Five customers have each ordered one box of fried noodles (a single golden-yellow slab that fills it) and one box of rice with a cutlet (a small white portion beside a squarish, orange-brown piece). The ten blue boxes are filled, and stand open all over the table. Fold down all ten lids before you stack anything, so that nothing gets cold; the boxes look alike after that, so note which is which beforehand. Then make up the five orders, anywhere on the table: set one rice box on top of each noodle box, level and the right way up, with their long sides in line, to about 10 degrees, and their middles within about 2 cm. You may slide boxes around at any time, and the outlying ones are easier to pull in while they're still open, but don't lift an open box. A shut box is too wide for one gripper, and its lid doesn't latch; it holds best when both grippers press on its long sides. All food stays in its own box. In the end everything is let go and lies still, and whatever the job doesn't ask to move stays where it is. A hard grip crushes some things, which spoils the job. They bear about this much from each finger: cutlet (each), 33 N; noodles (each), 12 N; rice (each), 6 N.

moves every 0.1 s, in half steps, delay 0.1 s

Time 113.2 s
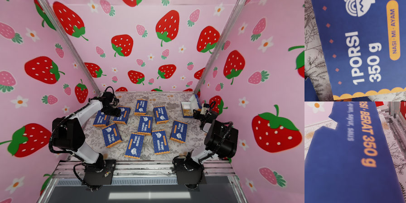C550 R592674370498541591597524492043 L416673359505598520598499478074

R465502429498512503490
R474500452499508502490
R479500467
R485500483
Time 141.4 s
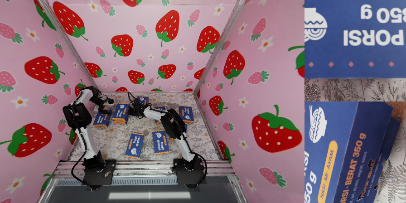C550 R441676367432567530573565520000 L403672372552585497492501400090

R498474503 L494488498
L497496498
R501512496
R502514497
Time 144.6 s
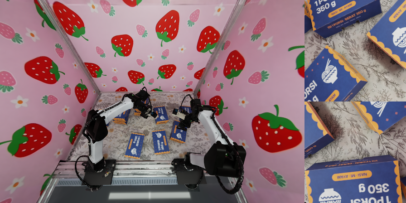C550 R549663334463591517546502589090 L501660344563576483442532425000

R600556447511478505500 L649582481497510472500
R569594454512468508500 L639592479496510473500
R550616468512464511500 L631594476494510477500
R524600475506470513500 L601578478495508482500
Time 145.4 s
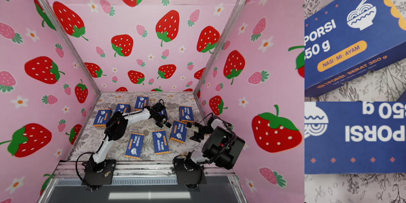C550 R572685324458589518535498594090 L529682337569568475439536429000

R482498491498498511500 L523508498497502491500
R482498488495500511500 L521514494496502492500
R480498487494500513500 L518516495494502494500
R481500485492502512500 L515516496496502495500
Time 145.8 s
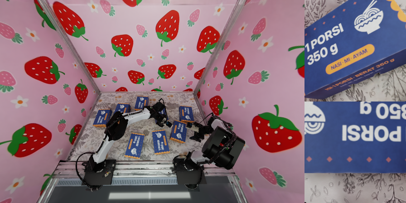C550 R572685325458589519534496594090 L530681337570567475440538430000

R484500487493502510500 L511512495
R488500489494500506500 L508502496
R494498494 L505494496
L501496498
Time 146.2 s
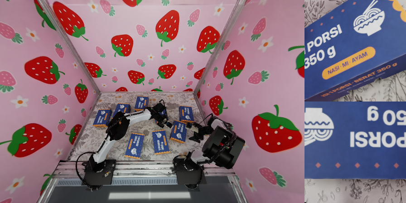C550 R571685323454587517534499594090 L532683337571565474440537429000

hold
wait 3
R507518507502502497500 L501510503
R513536513506502494500 L503522502503500499500
R509556516506502494500 L506538502
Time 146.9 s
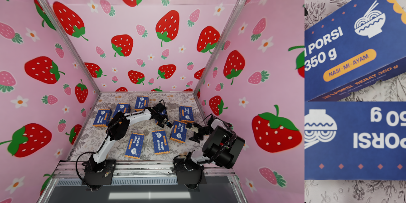C550 R570686323453587516534501594090 L532683337572565474440538430000

R504568515506502494500 L507554500
R495558518505504496500 L507564493498500503500
R487548520505504496500 L508564488496500507500
R487528520505502496500 L508548488497498505500
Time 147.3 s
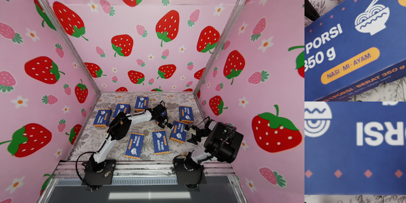C550 R569695322453587515535503594090 L534687337573564474440540430000

R487516516504500498500 L508532491
R497506512 L505520496
R499504509 L500520500
R500504507 L494522501501498506500
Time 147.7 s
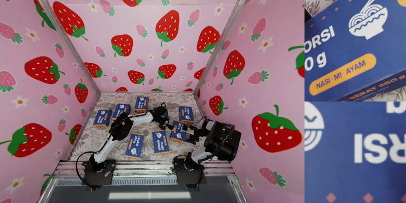C550 R567697323453587515534502594090 L536689335573563473440539430000

R498504506 L494524501500498507500
R498504506 L494524501500498507500
R498502506 L494522501500498507500
R499502504 L494516501
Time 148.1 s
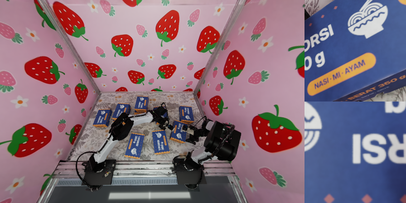C550 R567698323454587516534502594090 L536691335572564473440539430000

L496508502
L497502501
hold
hold
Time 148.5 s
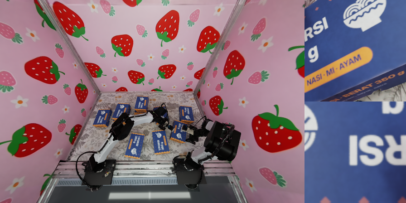C550 R567698324454587516535501594090 L535692336571565474440537429000

hold
hold
hold
R491500503 L508498498
R481500507 L516498494
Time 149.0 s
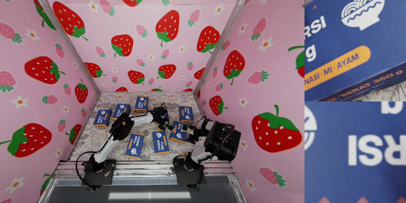C550 R567698324454587516535501594090 L535692335571566474440537429000

R478500507502500501500 L520498492501502496500
R486498507502502504500 L520496492502502494500
R487494506504502508500 L520490492501504491500
R479492506504502512500 L526486486501506488500
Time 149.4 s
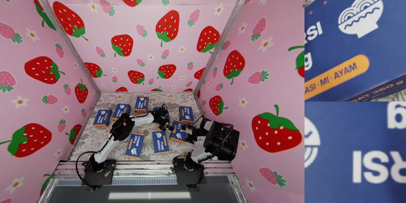C550 R564698324453587516533501594090 L536693334570566473439537430000

R457472507507502526500 L544462462501514481500
R433452511510502540500 L561442437501522474500
R421428510511502548500 L575382423503530459500
R408404511512502558500 L591322407506538444500
R408380508512502558500 L590290401508538441500
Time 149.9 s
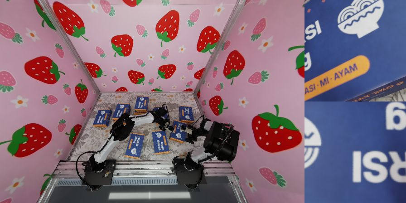C550 R564697324452586516534501594090 L535693334569567473439536430000

R408360508511502560500 L590262397508540438500
R407344510512502558500 L583258397507538442500
R406338512513502559500 L580268397505538446500
R406350519513502559500 L575284406505534446500
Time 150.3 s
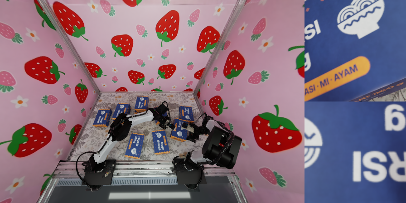C550 R564686325452586517534500594090 L536683334570567474439536430000

R407362527515502558500 L571296415506532444500
R389388558517492557500 L549318448509522443500
R373406586518484555500 L530336479512512443500
R345422611517470554500 L502354511514500447500
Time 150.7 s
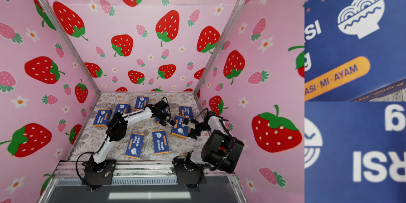C550 R562677328452586516531500595090 L534673337571566476442537428000

R327432623512462554500 L488364536517492446500
R319436625511458553500 L482368556520486448500
R317436621507458550500 L482368570524482449500
R316436611506456549500 L481368579529480449500
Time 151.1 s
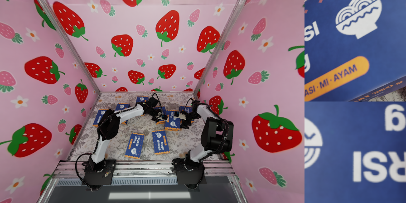C550 R548677346450586503511502599090 L518673348574566488455534417000

R315438601501454549500 L480370585532478452500
R324446587501456546500 L489384582532482456500
R332454576502460544500 L498398578532486459500
R359474543502470544500 L525428553531496461500
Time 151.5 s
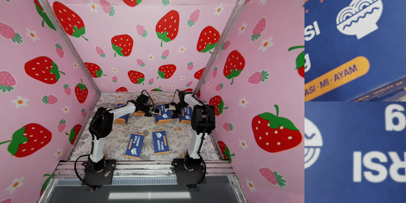C550 R532678367450586494490501600090 L503674363575567504474535410000

R379490516500478543500 L545452530529506464500
R402492488497484541500 L560458511526512464500
R416490482496486538500 L564460509525514466500
R450502488499490523500 L537482510517506478500
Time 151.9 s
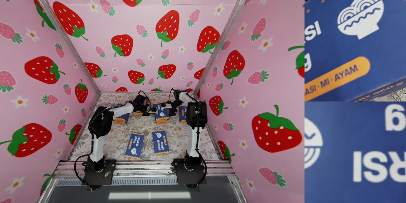C550 R527684373449586491484501599090 L498679367574567509480535409000

R482516495500494507500 L511506512507500490500
R504512501501498498500 L501504513505496496500
R526514508503502488500 L489508512501494503500
R523504508504502491500 L496500509503496499500
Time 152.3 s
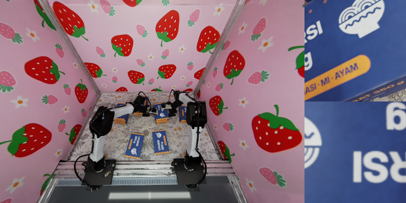C550 R528686373449586491484501599090 L498681368574566510480536409000

R519496508503502495500 L501492506504500498500
R529492507 L493488503
R539488509 L484484502
R544466510 L480470501
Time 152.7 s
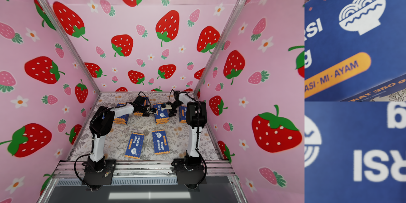C550 R528686373450586491484501599090 L498681368574567510480536409000

R546444511 L479454496
R532418509503498495500 L481430497
R523404501502496494500 L484404499504500493500
R518428495499496494500 L489406502508500491500
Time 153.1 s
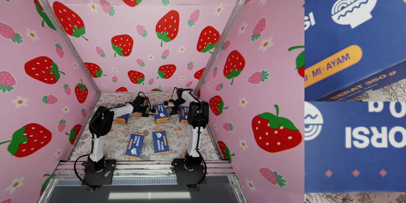C550 R533679375449586493486500599090 L496681367572569508479533408000

R518456488499498494500 L496418507509500489500
R517482485496498495500 L497438505508500491500
R517488489 L497450505506500492500
R516488494 L497452508507500493500
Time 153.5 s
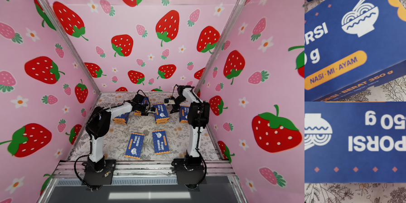C550 R533673375449586492485501599090 L496676366572568509480534408000

R516488498503498495500 L497450508508500491500
R514488500503500495500 L500452507508502491500
R511488502505500496500 L501460506507502493500
R505488503507500497500 L503478502503502495500
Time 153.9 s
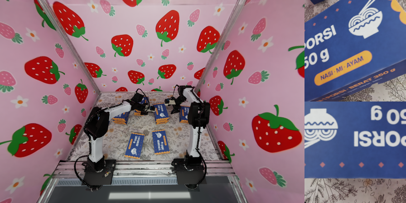C550 R534673374451586490485503599090 L495672367574567511481536409000

R502486504 L504498498
R499488504 L501508496
R499496504 L499510497
R498502503 L499510497
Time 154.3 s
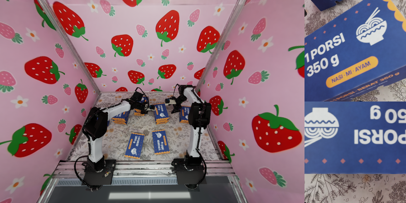C550 R535671374452587492485500599090 L495669368575565511481538409000

R498504503 L499510497
R498504503 L498510499
R499504502 L498510499
R499504502 L499510497
L499508497
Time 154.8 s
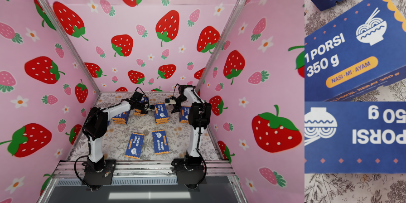C550 R535671374452587493485499599090 L495669368575565511481538409000

L499508497
L498508499
R499504497 L498508499
R504502501492514497506 L482504495487488506540
R511500502488528492506 L464498493475478509540
R528496504480552487500 L425478498460454514540
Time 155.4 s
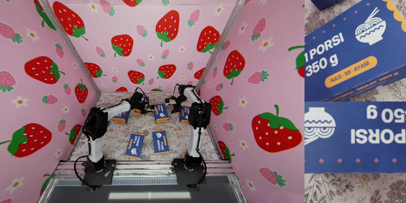C550 R535671375452587493487500599094 L495670367575566510482536408026

R545492508475572483500 L391454505450434517540
R563490510470586480500 L363440515450418517540
R573490513467594481500 L348442519451410516530
R577492518467598481500 L340466516451406516514
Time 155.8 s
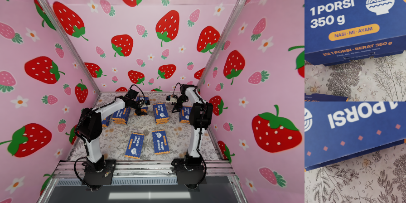C550 R541671376457590497519512597095 L480665368567573515507513401085

R578492520469600482500 L336490511448404516505
R578492523472600484500 L336506504447404515500
R579500521476602486500 L337508503448402513500
R579504519476602486500 L339504501451402513500
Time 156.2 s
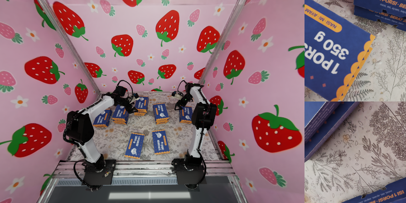C550 R553669379465594503562520575095 L455662372553581524551492414094

R579506519477602487500 L339498501452400511500
R578502523480602487500 L341492500456400512500
R580502527480604487500 L341484505459400511500
R581506530483604489500 L342484506462400511500
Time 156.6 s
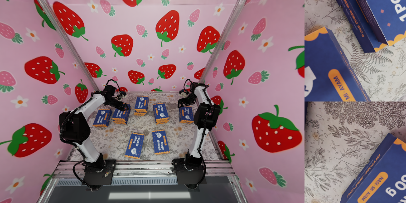C550 R564668381474596508591522535095 L431663373538589525585477452094

R580516527482604491500 L341492505460398510500
R578532523481604492500 L342506503457398510500
R575538524482604491500 L340514502455398511500
R573548520481604492500 L342526503457398510500
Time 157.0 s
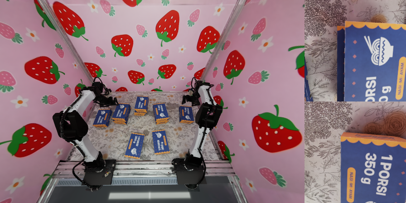C550 R576668384483598512597518486095 L407660376524594526597475503094

R570556518481604492500 L342534503459396511500
R570562518481604492500 L347562499461398512500
R571564516481604489500 L351584497461400512500
R567562518481598489500 L362600495461406512500
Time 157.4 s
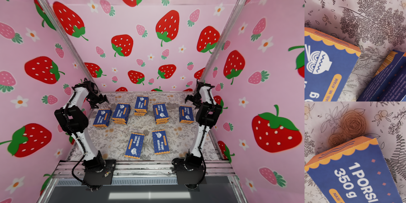C550 R584675385490599508579512440095 L383666379512598518583480552094

R565558514479592488500 L369602495462412513500
R552548513485568490500 L398578497471434514500
R541540508487548491500 L423554497479454513500
R524528499490528493500 L456522490485474512500
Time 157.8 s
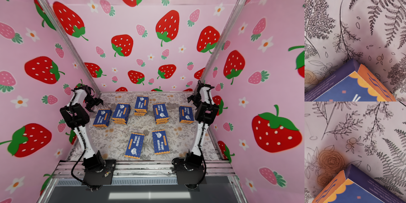C550 R592681389496600504550506413095 L365681381505600507556492582094

R517520499493516496500 L473506490489486509500
R513520494493508496500 L486502486490492508500
R513520494493506496500 L487506487490494508500
R514520497493504496500 L488508485490496508500
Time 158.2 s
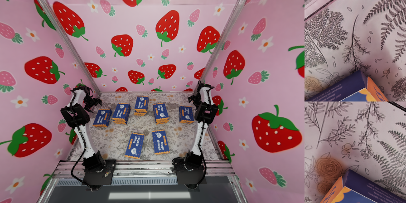C550 R593682390497600503543504410095 L362682382504600506551493586094

R512520496495504497500 L488508485490496508500
R511518498495502497500 L489508488491496506500
R508512498 L491508492494498506500
R506510499 L495504497
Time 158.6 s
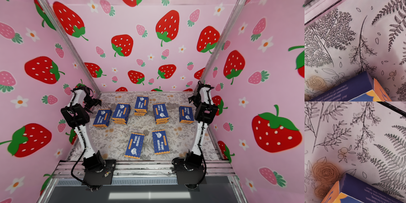C550 R595684389499600501542502409095 L361683380501600503549497587094

R502504501
hold
R499496502
hold
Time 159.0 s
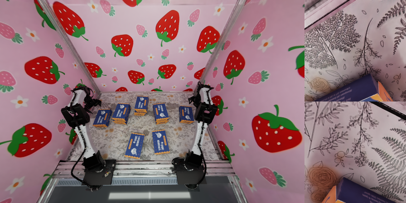C550 R595685389499600500542501409095 L360683380500600501549499587094

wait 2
R501506506506500499500 L500508507
R504514512508502498500 L499516512504500501500
R502536511508502498500 L499538512
R502538516511502498500 L502558511506500502500
